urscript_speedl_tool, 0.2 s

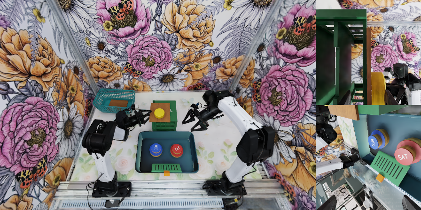R 156 650 393, -75 62 -22, 66 75 -11, 82. L -62 717 525, 89 -1 46, 0 -100 -2, 42. Camera 886, -1 77 64, 100 2 0

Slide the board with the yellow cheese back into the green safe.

speedl(in_tool([0.000, 0.000, 0.000, 0.00, 0.00, 0.00]), a=5) # right
rq_move(31) # right
speedl(in_tool([-0.001, -0.003, -0.001, 0.00, 0.00, 0.00]), a=5) # left
rq_move(141) # left
